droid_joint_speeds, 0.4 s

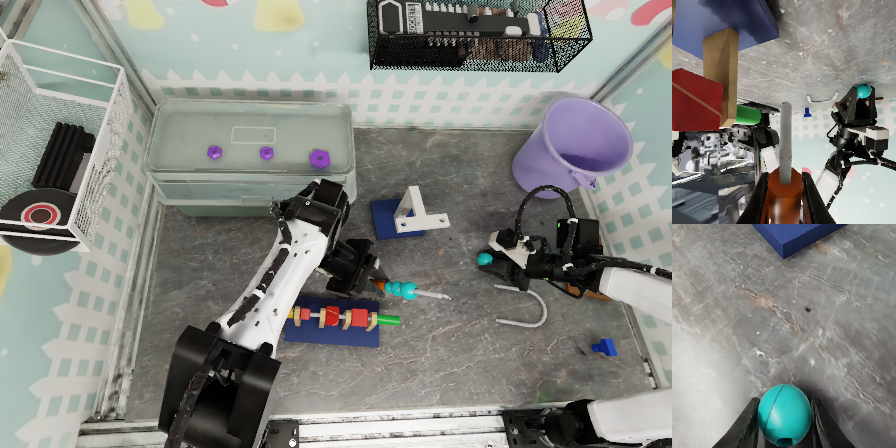R joints -7 103 48 -16 -42 -60, 347 -239 20, 33 62 -72, 87 -48 -1, 35. L joints -22 107 82 -67 54 -83, 264 51 147, -31 -75 -58, 90 -43 8, 18. Camera 127 179 750, 40 -8 -91, -4 -100 7

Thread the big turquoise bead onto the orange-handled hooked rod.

[0.07, -0.31, 0.10, -0.39, 0.04, -0.37, 1.00, 0.00, 0.00, 0.00, 0.00, 0.00, 0.00, 1.00]
